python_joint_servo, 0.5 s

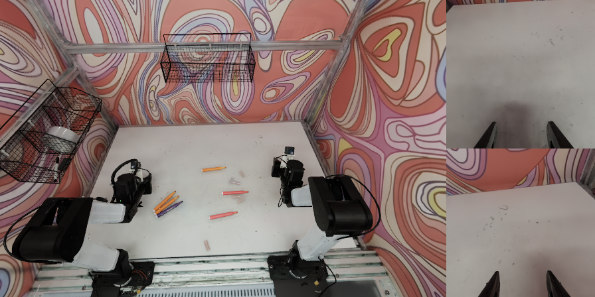R joints -1 97 25 51 1 5, 411 -318 82, 94 -5 -35, -7 -100 -6, 45. L joints -2 89 19 41 -6 1, 364 304 46, 86 7 -50, 5 -100 -7, 45. Camera -86 -45 792, 63 -2 -78, -4 -100 -1
right.servo_j([-0.017, 1.685, 0.436, 0.896, 0.018, 0.079])
right.gripper.move(0.045)
left.servo_j([-0.043, 1.558, 0.324, 0.714, -0.113, 0.023])
left.gripper.move(0.045)

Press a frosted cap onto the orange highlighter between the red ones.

right.servo_j([-0.065, 1.549, 0.471, 0.540, -0.392, -0.169])
right.gripper.move(0.036)
left.servo_j([-0.122, 1.567, 0.501, 0.457, 0.196, 0.205])
left.gripper.move(0.036)
